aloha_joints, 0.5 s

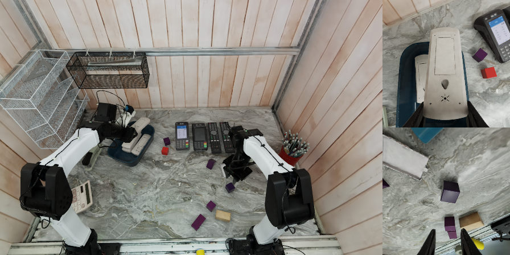R joints 10 91 68 -73 -10 60, 242 -234 102, -13 16 -98, -78 -63 0, 32. L joints -9 99 81 -34 11 13, 449 201 162, 55 -28 -78, -45 -89 0, 48. Camera -138 -68 891, 64 -1 -77, -2 -100 -1
[-0.158, 1.734, 1.412, -0.596, 0.189, 0.232, 0.52, 0.168, 1.586, 1.194, -1.272, -0.173, 1.055, 0.35]

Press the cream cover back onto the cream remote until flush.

[-0.151, 1.794, 1.254, -0.432, 0.186, 0.253, 0.45, 0.168, 1.586, 1.194, -1.272, -0.173, 1.055, 0.34]
